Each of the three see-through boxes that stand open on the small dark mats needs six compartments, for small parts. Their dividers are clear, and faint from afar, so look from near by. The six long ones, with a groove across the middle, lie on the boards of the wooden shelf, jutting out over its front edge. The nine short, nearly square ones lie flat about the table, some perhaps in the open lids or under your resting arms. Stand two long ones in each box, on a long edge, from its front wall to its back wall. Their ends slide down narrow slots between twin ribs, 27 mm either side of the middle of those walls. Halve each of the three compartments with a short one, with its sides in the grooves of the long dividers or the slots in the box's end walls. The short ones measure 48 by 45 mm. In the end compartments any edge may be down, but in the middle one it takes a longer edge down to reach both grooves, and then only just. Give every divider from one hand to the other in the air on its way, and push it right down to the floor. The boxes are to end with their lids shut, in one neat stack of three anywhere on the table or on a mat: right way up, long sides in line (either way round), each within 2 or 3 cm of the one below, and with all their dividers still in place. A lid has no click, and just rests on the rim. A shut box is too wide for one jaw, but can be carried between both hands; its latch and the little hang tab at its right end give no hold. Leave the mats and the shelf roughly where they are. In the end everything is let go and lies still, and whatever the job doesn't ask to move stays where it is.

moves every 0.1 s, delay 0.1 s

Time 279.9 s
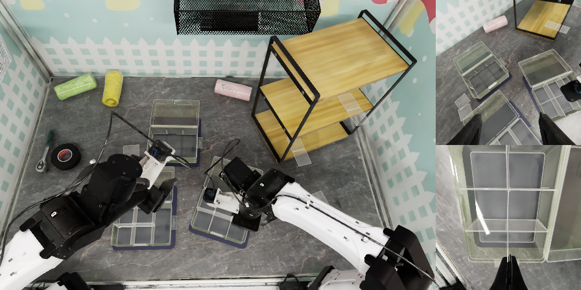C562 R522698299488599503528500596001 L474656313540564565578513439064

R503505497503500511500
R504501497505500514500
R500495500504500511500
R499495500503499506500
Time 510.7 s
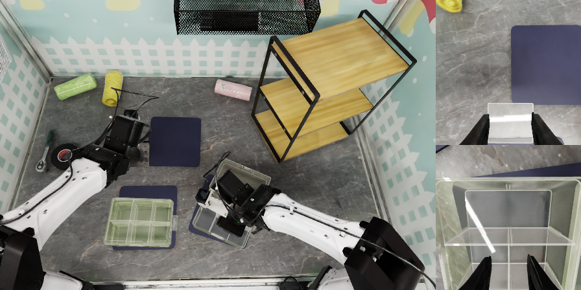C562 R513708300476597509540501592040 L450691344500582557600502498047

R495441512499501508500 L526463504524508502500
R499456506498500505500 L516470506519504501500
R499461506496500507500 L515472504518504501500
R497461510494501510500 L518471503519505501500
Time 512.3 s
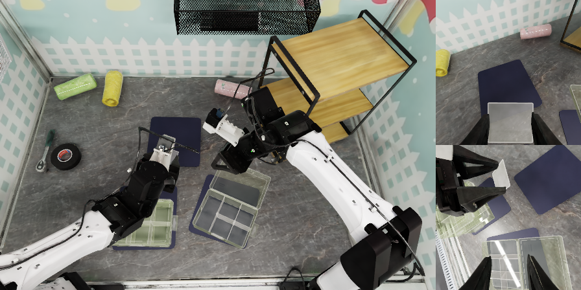C562 R505666326438578503545533583040 L472678335517546587595517473047

R489456517492502516500 L520466495521506498500
R492464512493502513500 L518468496518505497500
R486474506493502514500 L520464495521506497500
R479483503491502515500 L524462492524508497500
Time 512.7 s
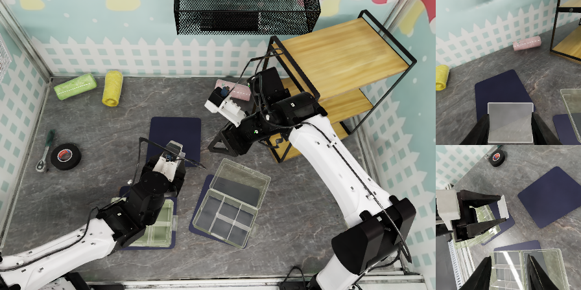C562 R503657333428570502542542580040 L477675333523535591593521469047

R481488502493501512500 L527463489526510497500
R486491502495500508500 L527464489525510497500
R491492499498500505500 L523466493523507497500
R494491497499499504500 L516469496518504496500
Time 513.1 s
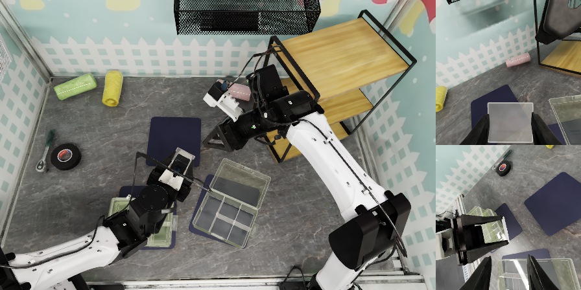C562 R499656335423563499541550576040 L484671330532519593589528463047

R495491497500499503500 L514471495516504496500
R495492496 L511474495514503496500
R496493496 L511478494513504497500
R497493497 L511481494512504498500
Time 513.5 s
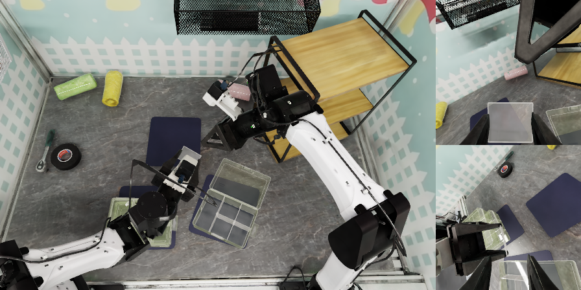C562 R498655334422562499540552576040 L488666328537508593587532463047

R499494499 L511481494511503498500
R500494500 L511482493511504497500
R500495500 L512482493510504497500
R500496500 L508484494508503497500
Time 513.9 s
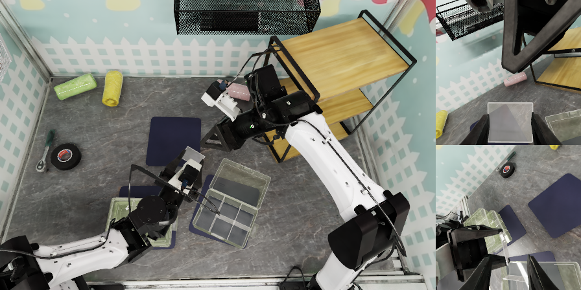C562 R497655334421561498539552576040 L490665328539501592586535463047

R501498499 L507485495507503497500
R501498499 L506487496505502497500
R501498499 L505489496505502498500
R501498499 L505491497504502498500
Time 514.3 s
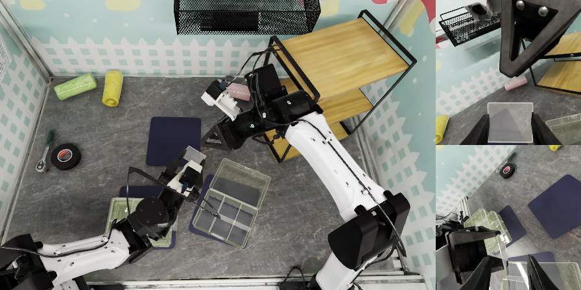C562 R497654334421561498539552576040 L491663327540498592586536464047

R501498500 L505492497504502498500
R501498499 L505493497503502498500
R501498499 L503495498
L502496499
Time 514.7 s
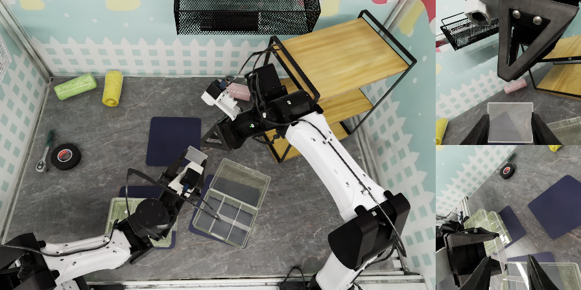C562 R497654334421561498539552576040 L492661326541495591586536464047

hold
hold
hold
hold
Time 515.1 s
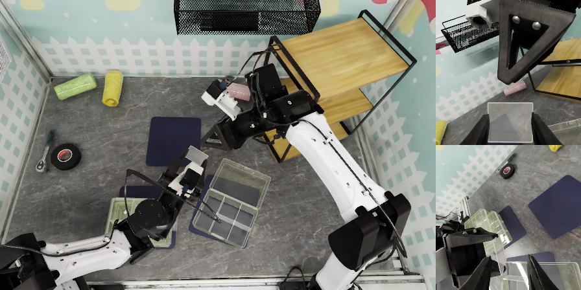C562 R498654334421561498538552576040 L492661326541494591586536463047

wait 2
R497502496506496500500
R494502492513491500500
R491504488519487500500
R490507488522485500500
R493509494518489500500
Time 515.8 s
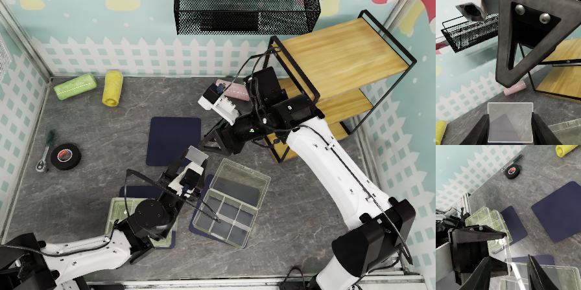C562 R496652330420560498532545583040 L492661326541494591586536463047

R494512501513493500500
R495515504509497499500
R495516504506498499500
R495516502505499499500
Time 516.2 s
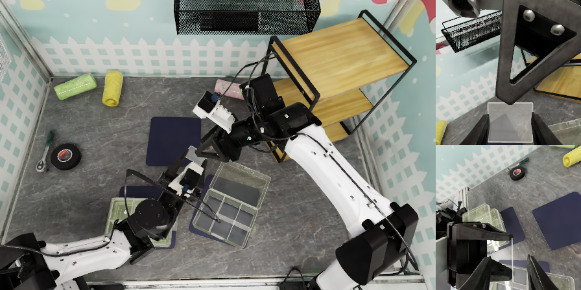C562 R494654328420559498525537590040 L492661326541494591586536463047

R495514503504499499500
R495514502504499499500
R495512503504500499500
R497512503503500499500
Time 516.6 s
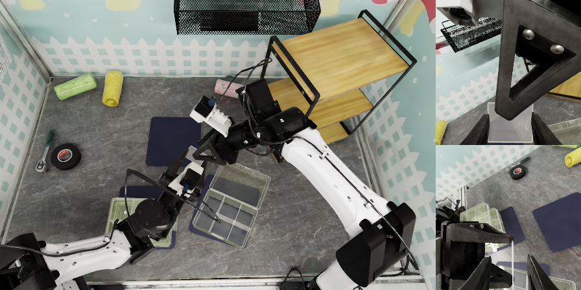C562 R493657327419559498524535591040 L492661326541494591586536463047

R499509503
R500507504
R500507503
R501508503
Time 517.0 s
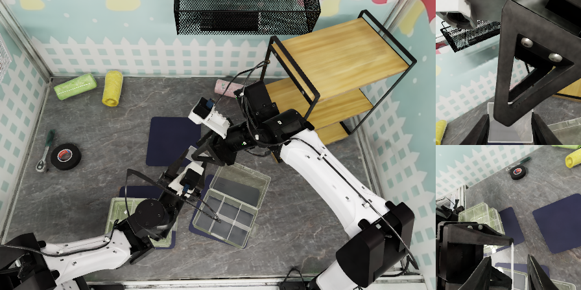C562 R492657327419559499523534591040 L492661326541494591586536463047

R501507502
R500504501
R500502501
hold
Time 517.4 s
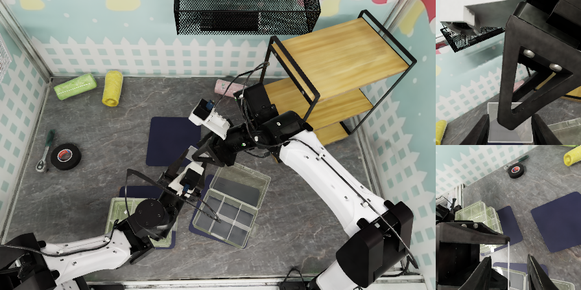C562 R492659328420560500524533591040 L492661326541494591586536463047

hold
hold
hold
R500500499500500500460
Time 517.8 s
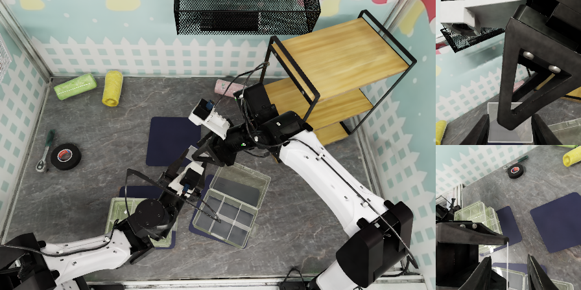C562 R492659328420560500524533591040 L492661326541494591586536463047

R500500499500500500460
R500500500500500500482
hold
hold
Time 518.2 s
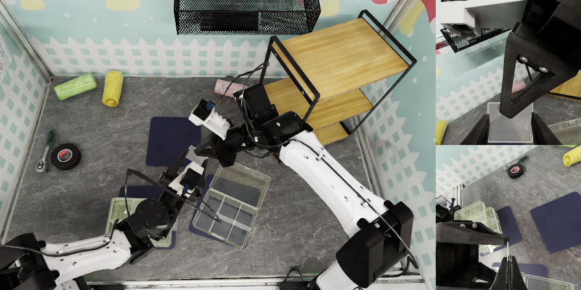C562 R492659328420560500525533591001 L492661326541494591586536463047

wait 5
L500500500500500500518
L500500500500500500518
L500500500500500500511
hold
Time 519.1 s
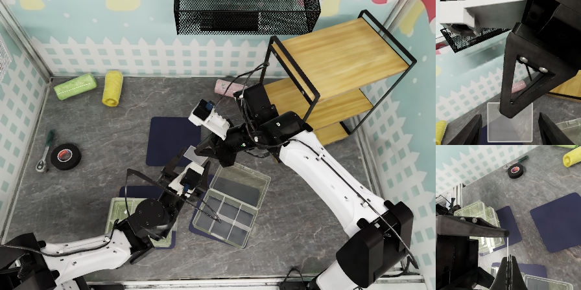C562 R492659328420560500524532592001 L492661326541494591586536463064

L497501494
L494501487
L481502480495500502500
L468502475491499503500
R506511491502502495500 L460499488486499504500
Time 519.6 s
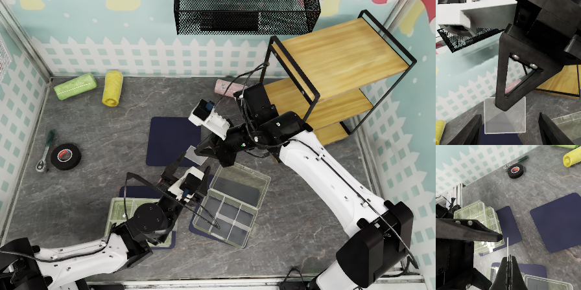C562 R492659328420560500524532592001 L491660322544496590584536461064

R512522482504503491500 L463506503480499507500
R512523482505503490500 L473520511480499510500
R510526484507504490500 L481524511478501511500
R507530488510505489500 L484523507478504511500
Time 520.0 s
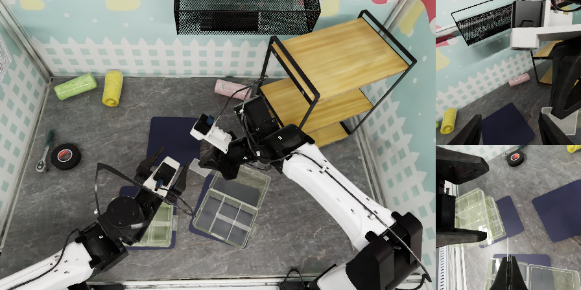C562 R495665322425566502527529592001 L480655323540506591586533460064

R508538485510505487500 L480515508479504509500
R507539485510506487500 L478508508480503507500
R507536488511507487500 L479507506480504506500
R507533491511508488500 L481510504480504506500
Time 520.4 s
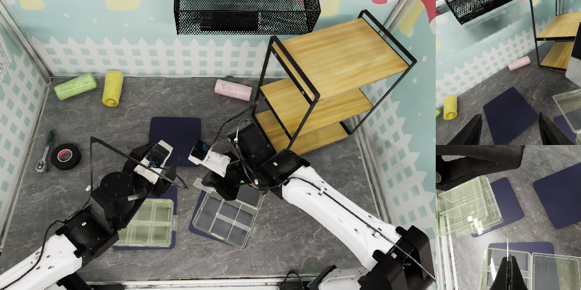C562 R497677313434575508531517594001 L473657328539526588583531454064

R505523498509508492500 L487511500484504505500
R505519501507508495500 L491512498486504504500
R505516502506507497500 L492513498487504504500
R504516499505505497500 L490509501489503504500
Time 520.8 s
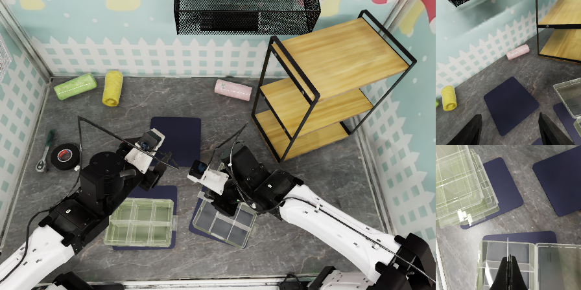C562 R499685309442580515535507593001 L468657330540540583581527448064

R503514499504504498500 L491503501491502503500
R502511500503504499500 L493502500493502503500
R502509500503504499500 L494503499494502502500
R501508500502504499500 L494503500495502502500
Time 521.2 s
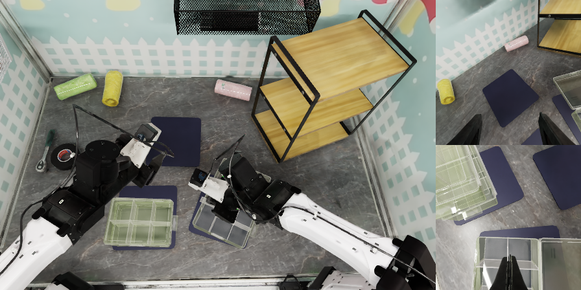C562 R500690307445581518536504593001 L466658331539547579580524446064

R501507500502504500500 L494503500496502502500
R501508500502504500500 L494500501496502502500
R502508500502503500500 L495499501497501502500
R501505501501503500500 L496499501
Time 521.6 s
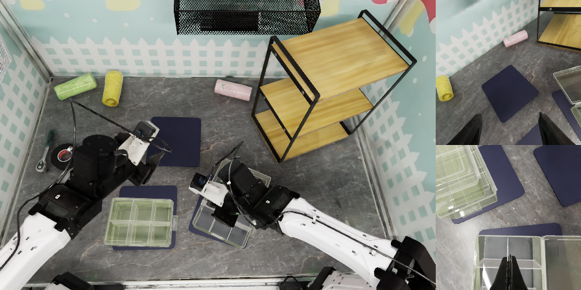C562 R501692305446581520537502593001 L464659332539552576580523444064

R500502503501503500500 L498500499
R500501503 L498501499
R500501503 L498500500
R500501503 L498499500
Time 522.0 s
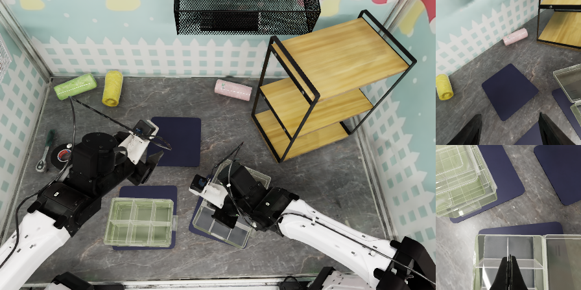C562 R501693305446582521538501593001 L464659332539553575579522443064

R500501502 L498499500
R500501502 L499498500
L499498500
L500498500
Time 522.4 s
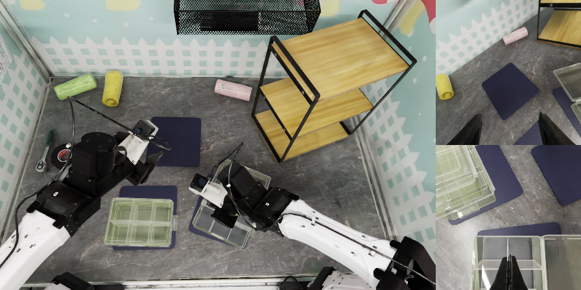C562 R501693306446581522539501592001 L463659332539553575579523443064

hold
hold
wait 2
R500501500501497501500
R500502501502495502500
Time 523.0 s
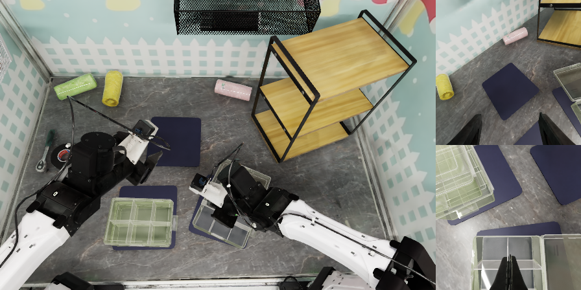C562 R501693306446581523540501592001 L463659332539553575579523443064

R500501501502496502500
R499499500502496502500
R498497501502497502500
R499496500501497502500
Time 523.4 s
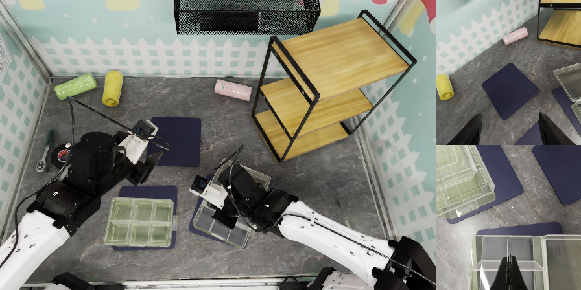C562 R501694306446581522538500592001 L463659332539553575579523443064

R499497500501497501500
R499497500
hold
hold
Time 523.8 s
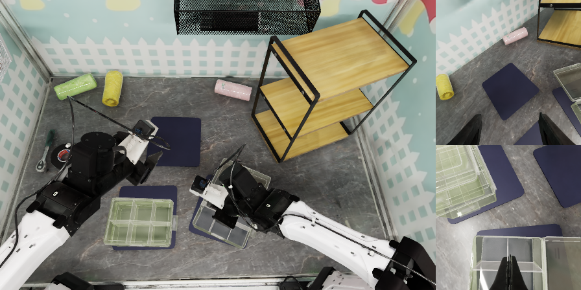C562 R501694306444580522536500593001 L463659332539553575579523443064

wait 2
R500500501
R500502502
R500502501
R500502501
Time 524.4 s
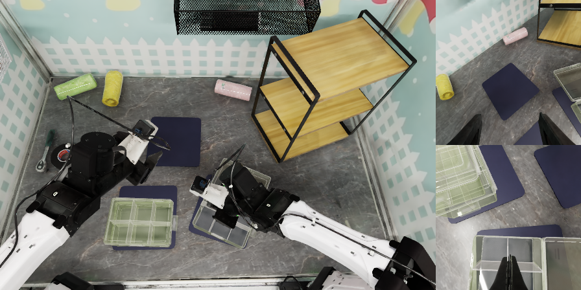C562 R501694306444580522536500593001 L463659332539553575579523443064

R500502501
R500502500
R499502500
R499502500
R499502500
R500502500
R500503500
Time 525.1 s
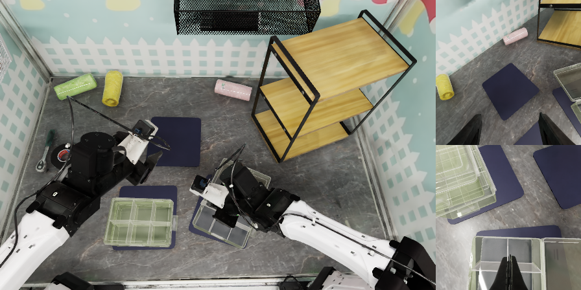C562 R501693306444580522536499593001 L463659332539553575579523443064

R500503499
R500503499
R501503499
R501503500
R501503499
R500502497
R500501497
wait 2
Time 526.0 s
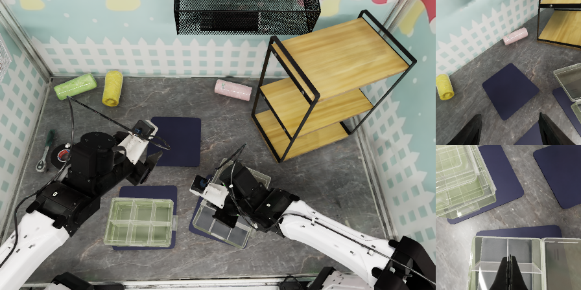C562 R501694306444580522536500593001 L463659332539553575579523443064

hold
R500503499
R500506500
R500508500
R500509501
R499506502
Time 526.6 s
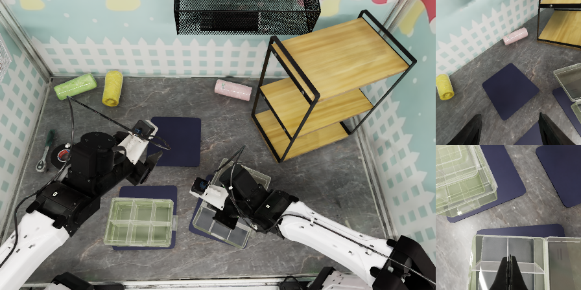C562 R501696305444580521535500594001 L463659332539553575579523443064

R499504502
R500504501
R500502501
hold
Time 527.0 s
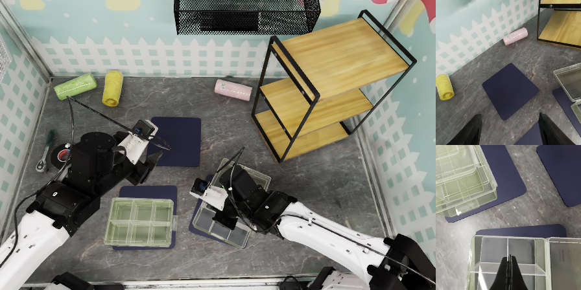C562 R501697305444580521535500594001 L463659332539553575579523443064

hold
hold
hold
hold
hold
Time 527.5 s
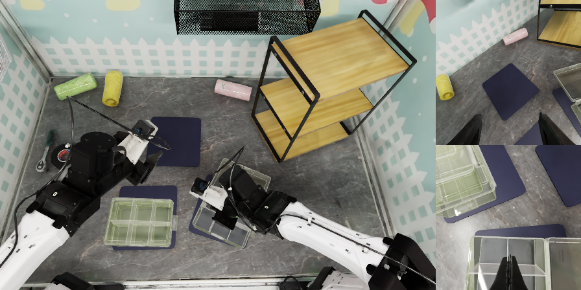C562 R501697306444580522536500593001 L463659332539553575579523443064

R503500500
R505499500
R505500500
R504499500
R502500500500499499500
R501502501499499498500
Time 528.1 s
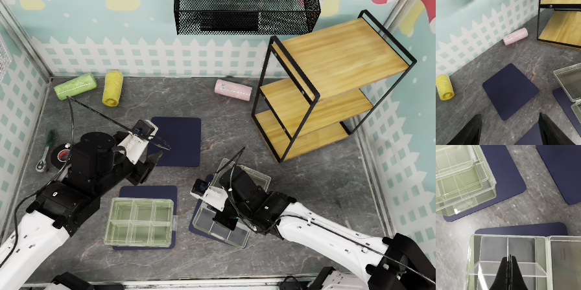C562 R501698305445580522536500593001 L463659332539553575579523443064

R499503502497499494500
R497504502496500490500
R495501503495500488500
R497498501497500491500
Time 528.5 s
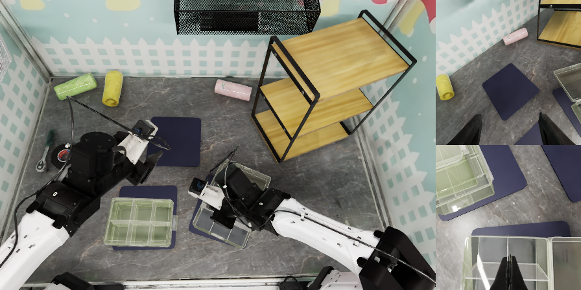C562 R500700306449584519536500593001 L463659332539553575579523443064

R500496501498500494500
R501495500
R501495501
R500495501
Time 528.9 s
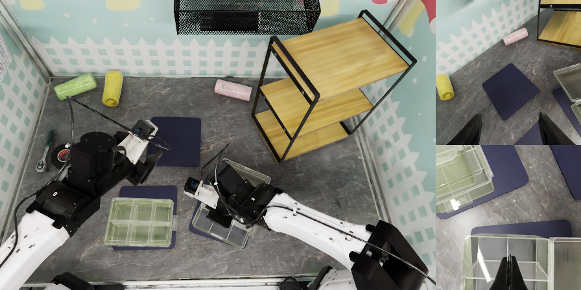C562 R500700306455587518536500593001 L463659332539553575579523443064

R500495501
R500496501
R500498501
hold
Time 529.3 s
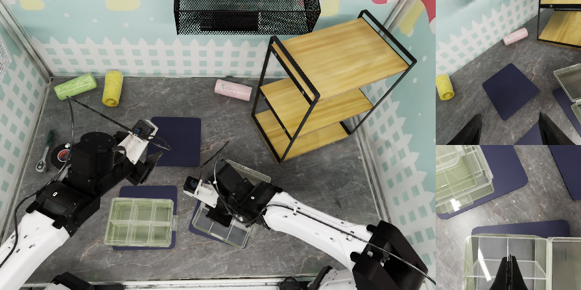C562 R500699306455588518536500593001 L463659332539553575579523443064

hold
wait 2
R499502501
R499505501
R499505501
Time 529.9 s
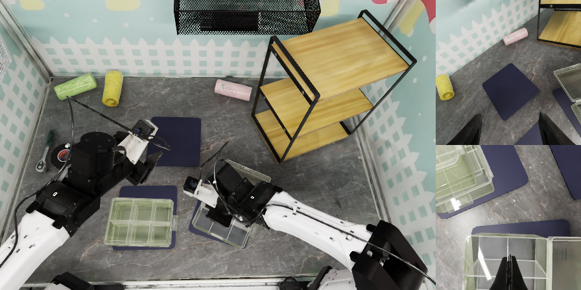C562 R500699306456588517536500593001 L463659332539553575579523443064

R499506501
R499507501
R499509501
R500511500
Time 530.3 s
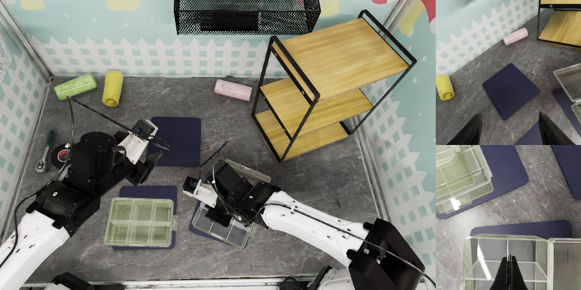C562 R500700306456588517536500593001 L463659332539553575579523443064

R501510499
R501508499
R501506499
R501506499
